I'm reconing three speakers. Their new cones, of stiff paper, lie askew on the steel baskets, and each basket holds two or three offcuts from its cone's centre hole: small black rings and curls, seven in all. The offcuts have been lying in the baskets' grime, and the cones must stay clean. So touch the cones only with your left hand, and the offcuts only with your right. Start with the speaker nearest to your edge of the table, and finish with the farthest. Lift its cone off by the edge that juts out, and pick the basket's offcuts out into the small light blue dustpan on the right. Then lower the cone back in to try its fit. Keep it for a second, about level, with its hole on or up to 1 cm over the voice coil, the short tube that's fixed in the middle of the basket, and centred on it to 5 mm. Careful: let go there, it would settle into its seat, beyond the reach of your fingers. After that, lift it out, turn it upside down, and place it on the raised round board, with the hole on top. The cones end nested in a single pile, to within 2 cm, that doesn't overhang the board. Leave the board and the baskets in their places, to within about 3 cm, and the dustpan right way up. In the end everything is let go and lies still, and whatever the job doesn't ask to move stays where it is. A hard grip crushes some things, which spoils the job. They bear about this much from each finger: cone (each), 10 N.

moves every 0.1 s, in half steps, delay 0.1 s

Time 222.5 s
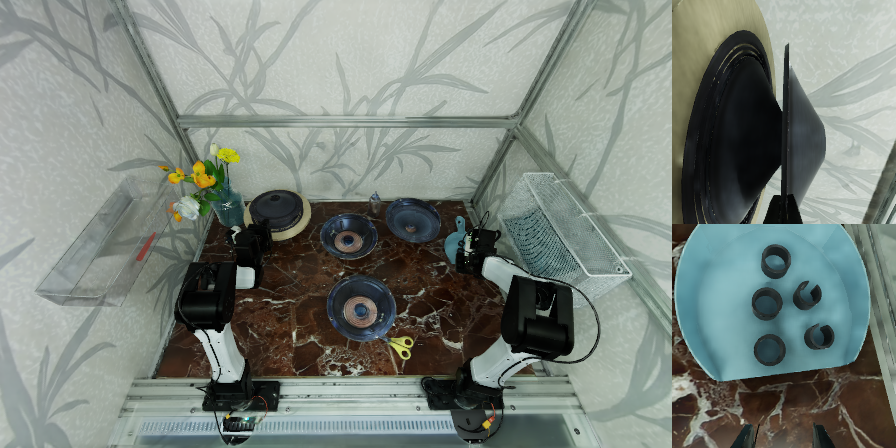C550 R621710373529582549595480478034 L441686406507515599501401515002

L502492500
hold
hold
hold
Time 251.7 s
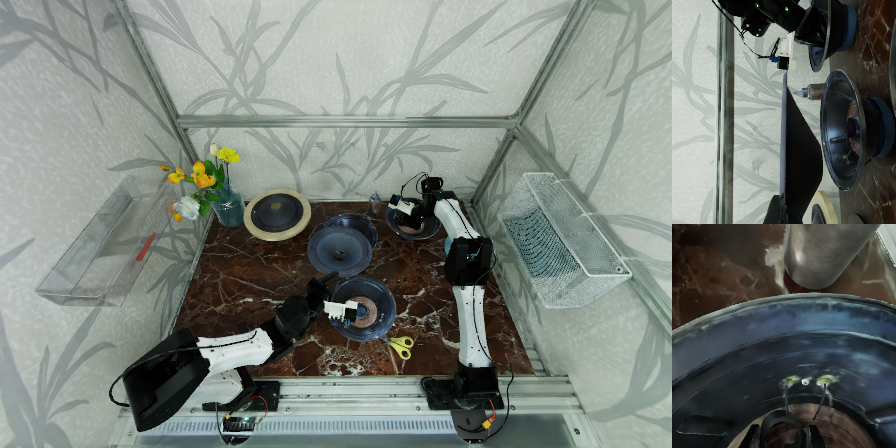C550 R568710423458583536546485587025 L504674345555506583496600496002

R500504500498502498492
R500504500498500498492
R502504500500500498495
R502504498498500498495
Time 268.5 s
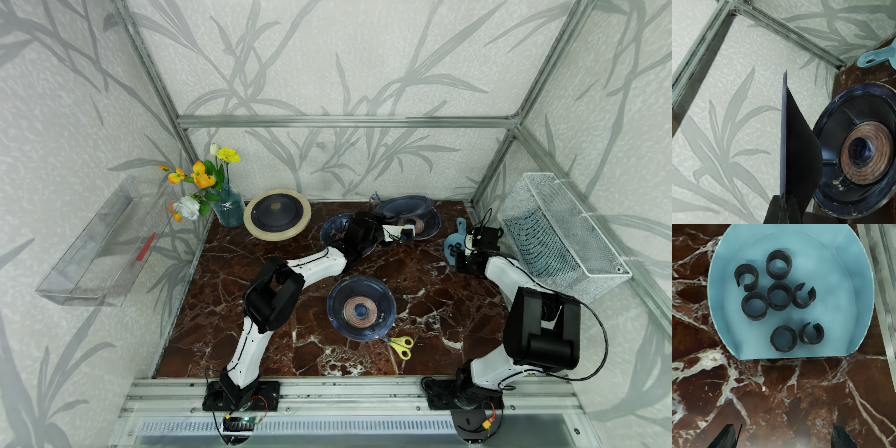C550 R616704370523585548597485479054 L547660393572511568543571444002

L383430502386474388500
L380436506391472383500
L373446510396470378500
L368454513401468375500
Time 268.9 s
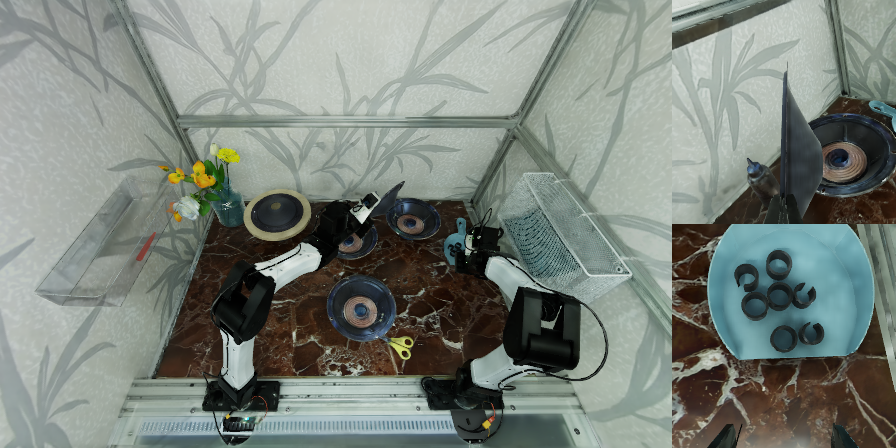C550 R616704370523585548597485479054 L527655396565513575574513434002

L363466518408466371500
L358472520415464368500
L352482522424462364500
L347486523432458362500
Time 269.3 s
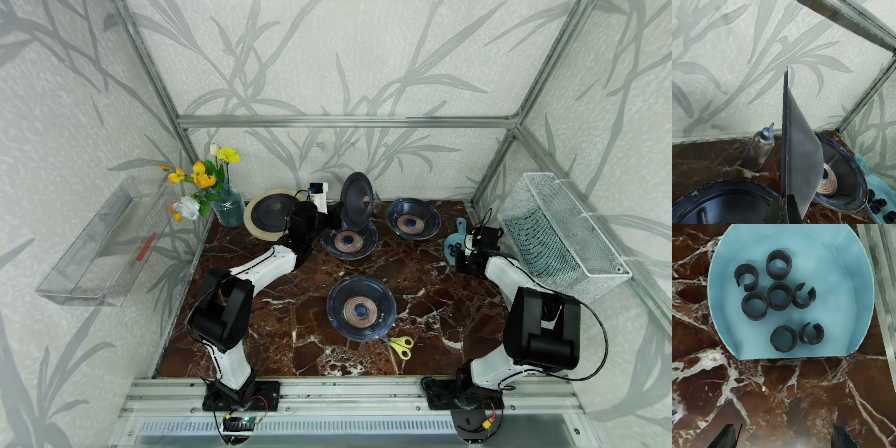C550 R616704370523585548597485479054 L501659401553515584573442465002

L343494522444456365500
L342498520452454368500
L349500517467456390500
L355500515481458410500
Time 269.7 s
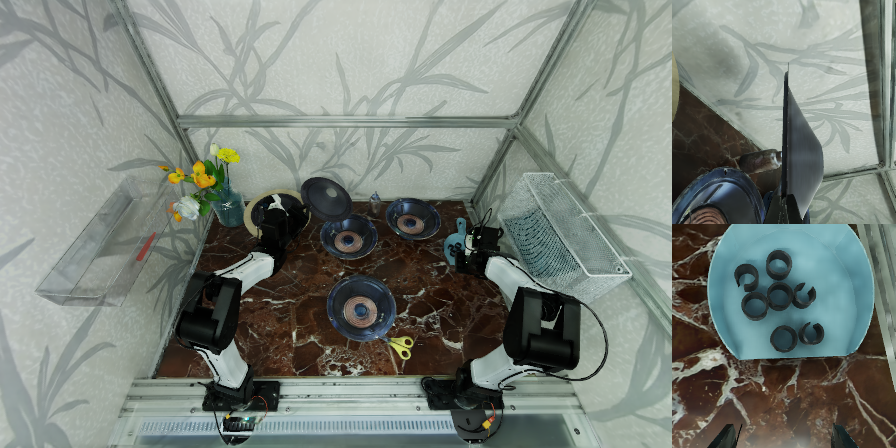C550 R616704370523585548597485479054 L473668405535517592530405506002

L373496510495464439500
L381498508504468462500
L392502507509472479500
L394510507508472490500
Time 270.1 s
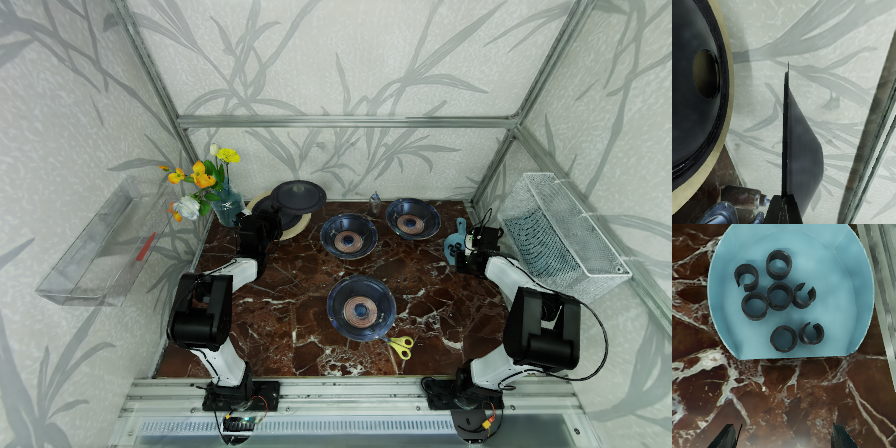C550 R616704370523585548597485479054 L451672407520514597504401514002

L410524507507476495500
L425534506506480499500
L454540504506488499500
L476540505504494499500
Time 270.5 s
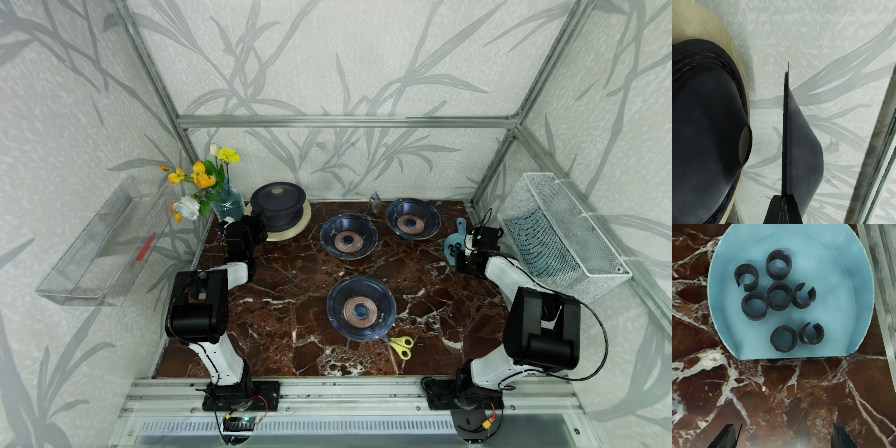C550 R616704370523585548597485479054 L437679407508514599501401514002

L493530505502498500500
L501524504500500500500
L502508502
hold
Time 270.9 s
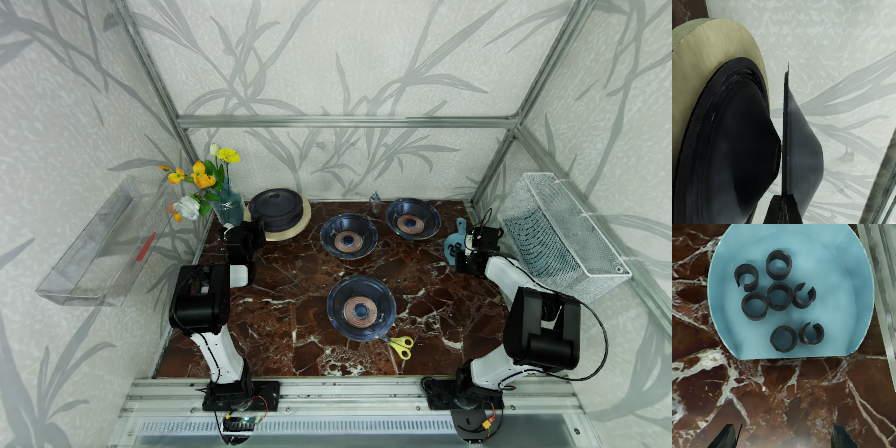C550 R616704370523585548597485479054 L436685407507516598501401516002

hold
L502498502
L502498502
hold
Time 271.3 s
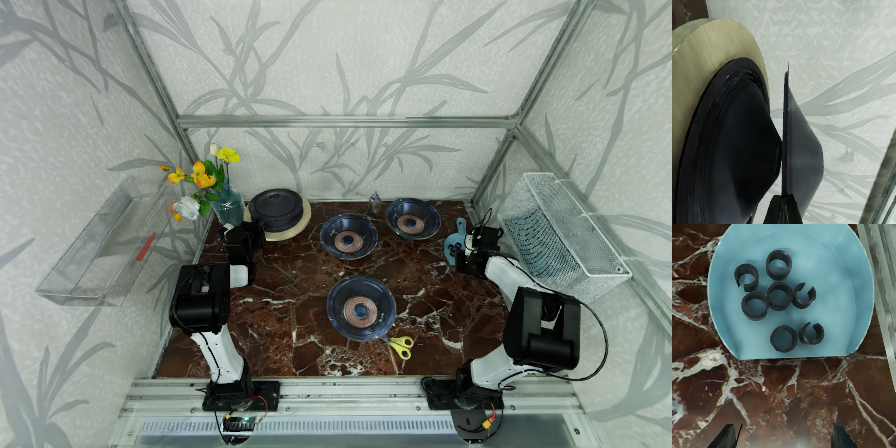C550 R616704370523585548597485479054 L436684407507515599501401515002

hold
hold
hold
L502498502504500501500
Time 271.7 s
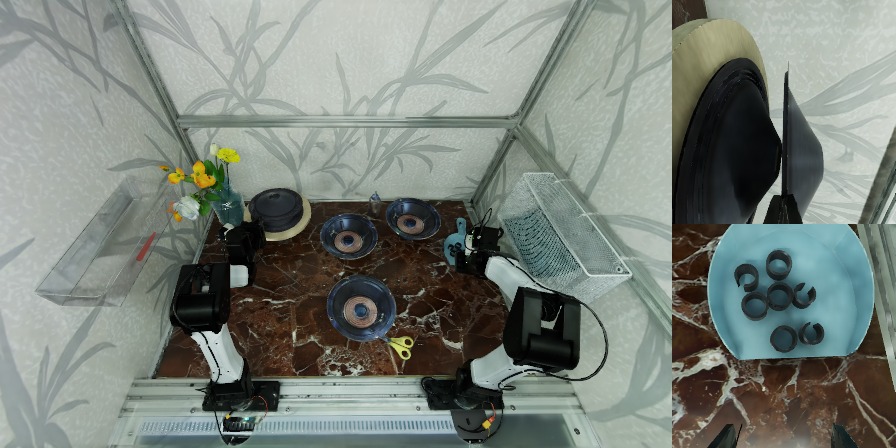C550 R616704370523585548597485479054 L436684407507515599501401515002

L500496502508500500500
L498512500506498499500
L498524498
L498532498498498500500
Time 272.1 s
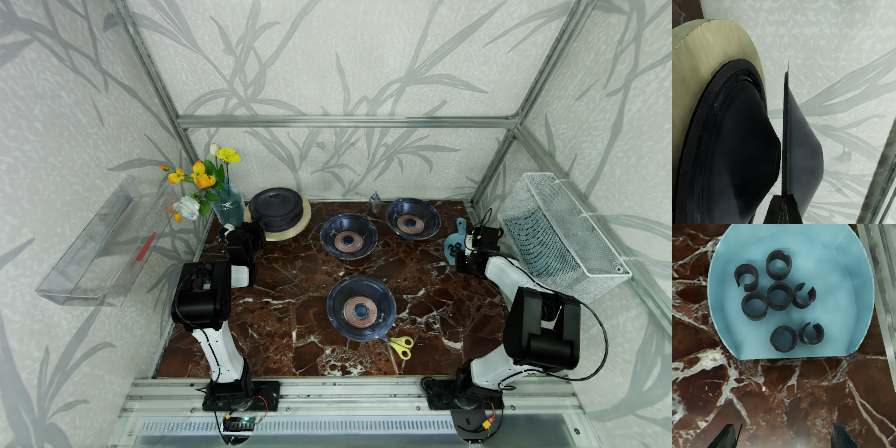C550 R616704370523585548597485479054 L436686407507513599501401513002

L498532498496498499500
L498514498
L498504498
hold
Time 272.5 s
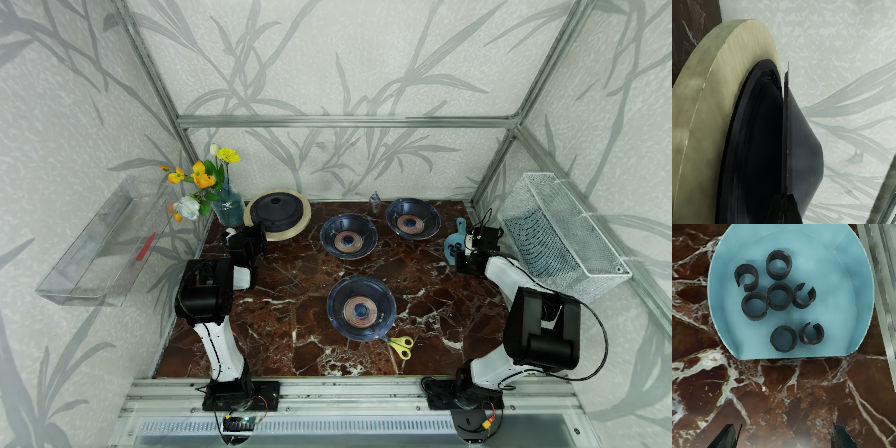C550 R616704370523585548597485479054 L436690407507514599501401514002

hold
hold
hold
hold
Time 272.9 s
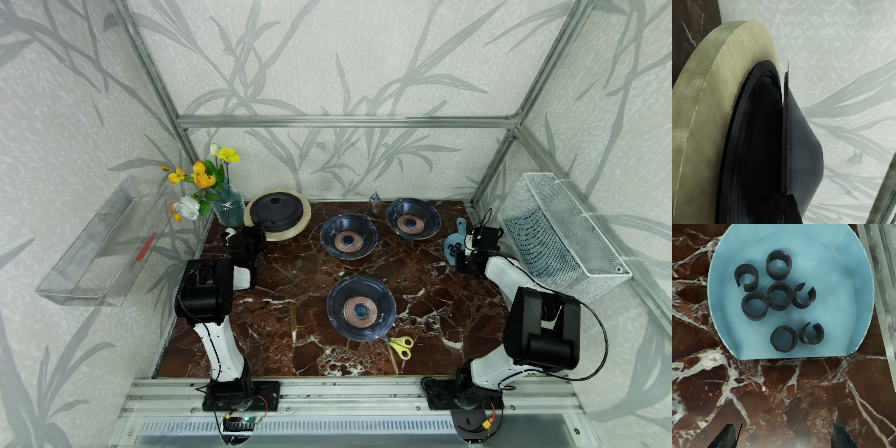C550 R616704370523585548597485479054 L435690407507514599501401514002

hold
hold
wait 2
L502500500500502500516
L500500500500502500516
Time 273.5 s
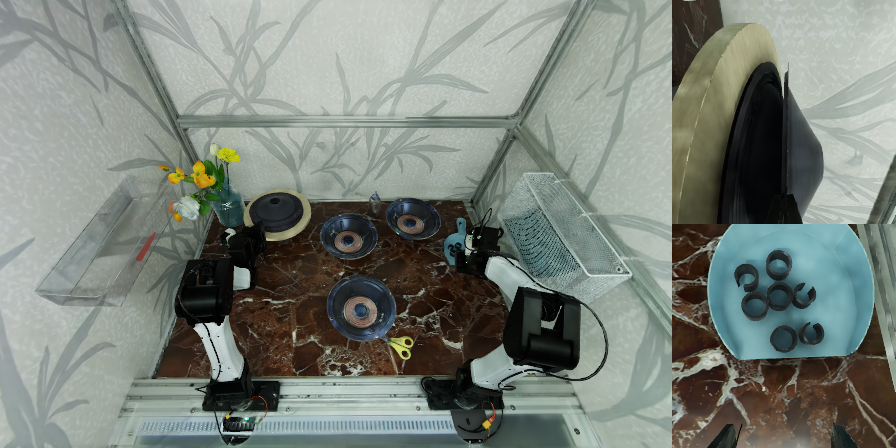C550 R616704370523585548597485479054 L435690407506514599500401514008

L502500500500502500510
hold
hold
hold
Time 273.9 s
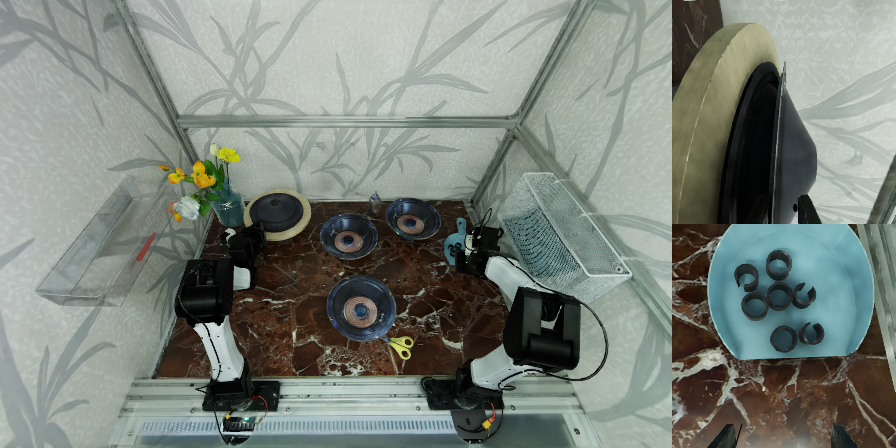C550 R616704370523585548597485479054 L435690407506514599500401514018

L498516498489500502500
L499532496479500503500
L498542489464500504500
L497540485454500504500
L497518487452500506500
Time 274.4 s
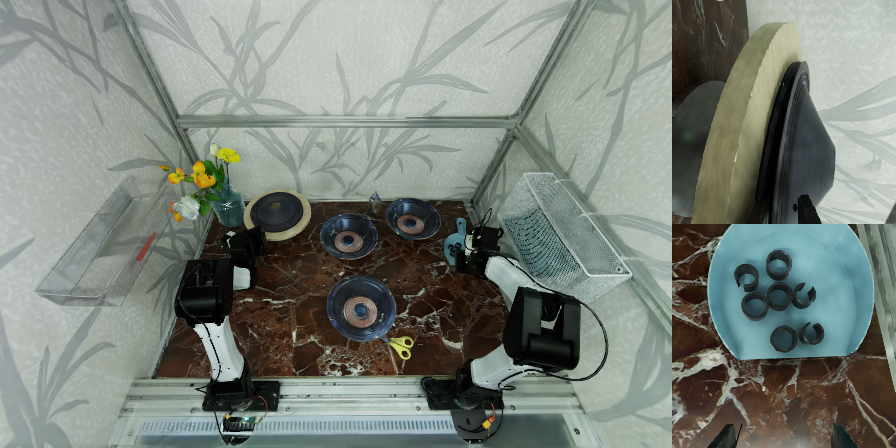C550 R616704370523585548597485479054 L435695406506528596500404528018

L497518485447500507500
L500508482454502506506
L501496478462502506506
L500490463474502505505
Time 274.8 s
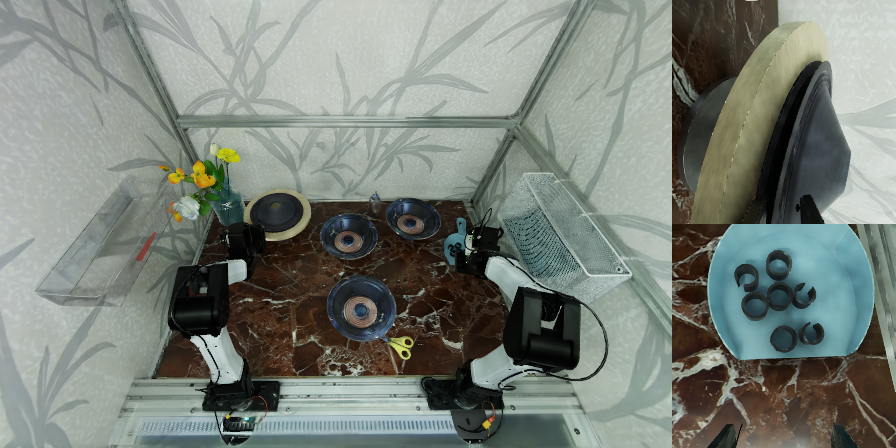C550 R616704370523585548597485479054 L435695404507543590501410543023

L500484453485504505500
L499478432489504504512
L497482411489504504512
L494474406491502502524
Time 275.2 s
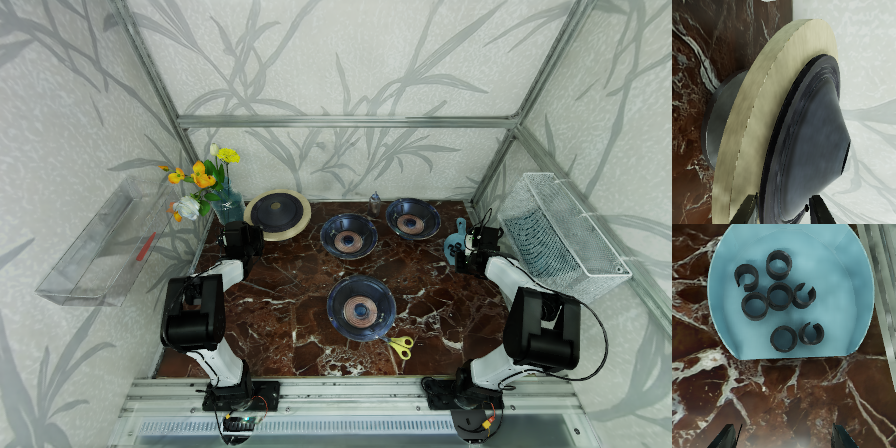C550 R616704370523585548597485479054 L435692396507549587502413549036

L493466412493500503518
L493462439499500504516
L492466461502500502507
L495486478
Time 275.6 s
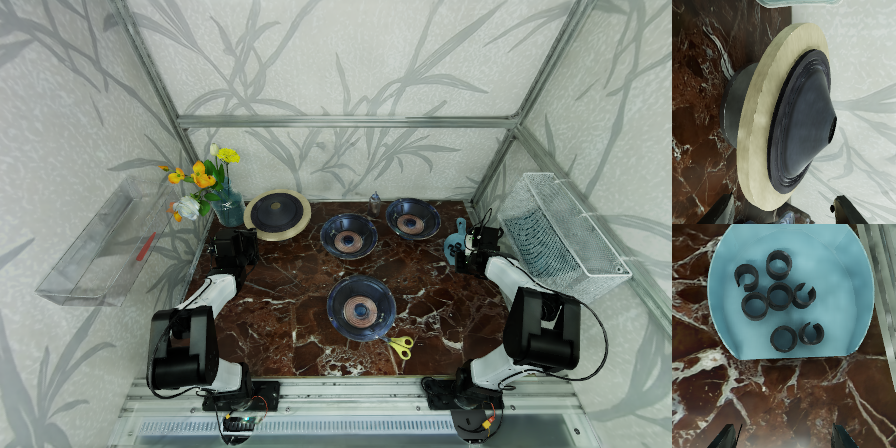C550 R616704370523585548597485479054 L434684386506546588502411546060

L495502485
L499508487495500503500
L498504489
L498502489
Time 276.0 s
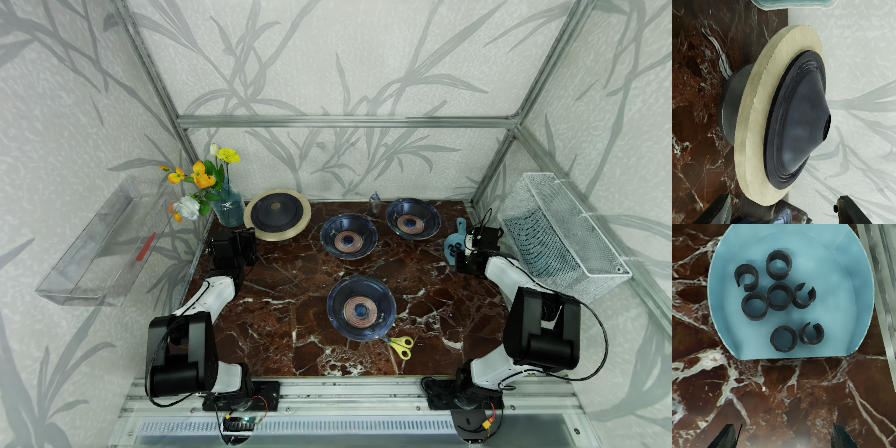C550 R616704370523585548597485479054 L434684385506547588502412547060

L500498492
L500498492
L499500496
hold
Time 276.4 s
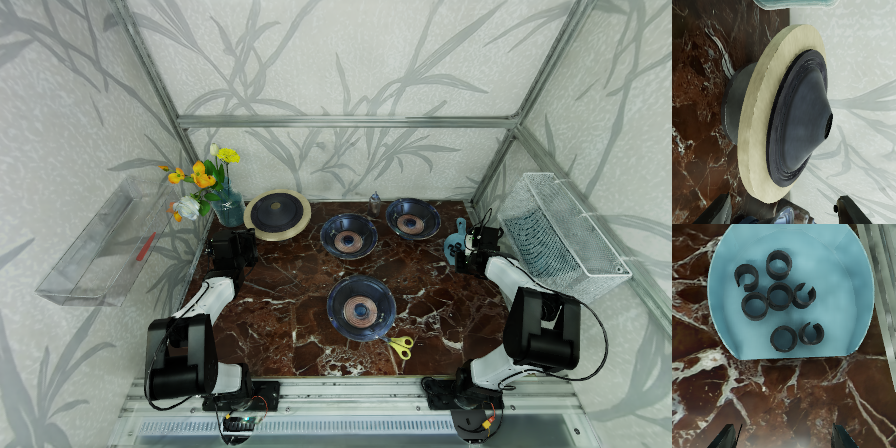C550 R616704370523585548597485479054 L434684384506547588503412547060

hold
hold
hold
hold
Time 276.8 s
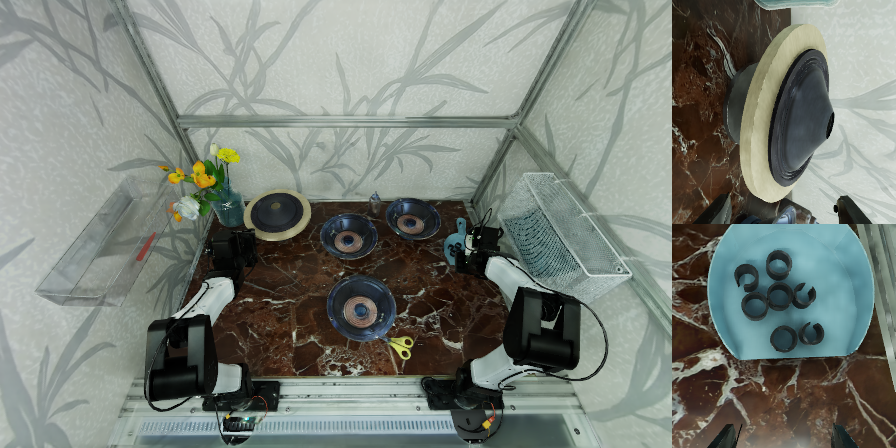C550 R616704370523585548597485479054 L434684384506548588503412548060

hold
hold
hold
hold
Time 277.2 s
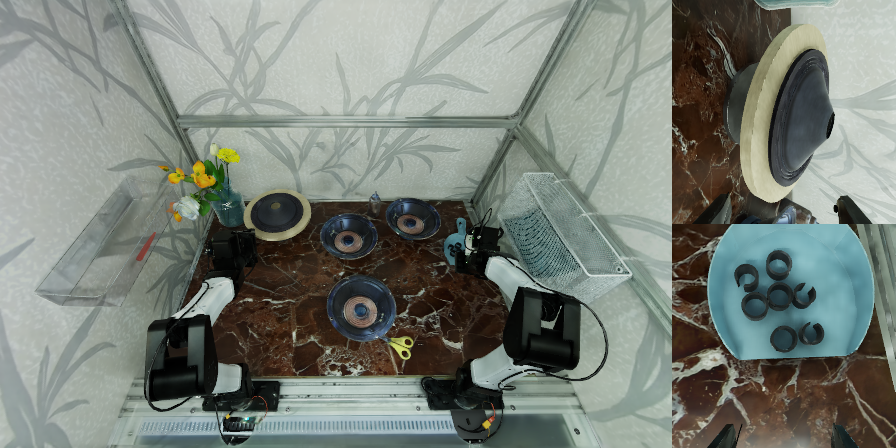C550 R616704370523585548597485479054 L434684384506548588503412548060

hold
hold
hold
hold
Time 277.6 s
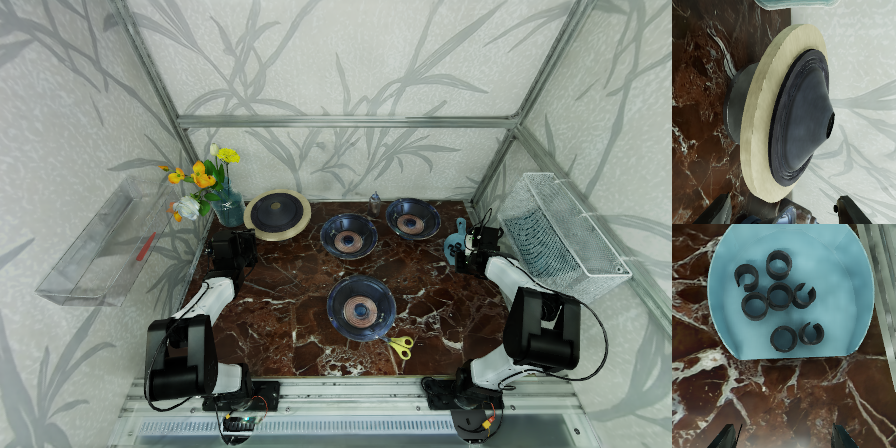C550 R616704370523585548597485479054 L434684384506548588503412548060

hold
hold
hold
hold
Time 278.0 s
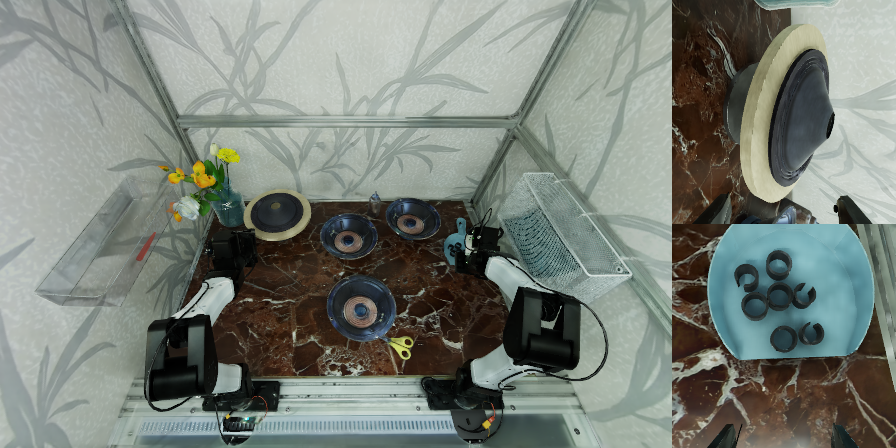C550 R616704370523585548597485479054 L434684384506548588503412548060

done
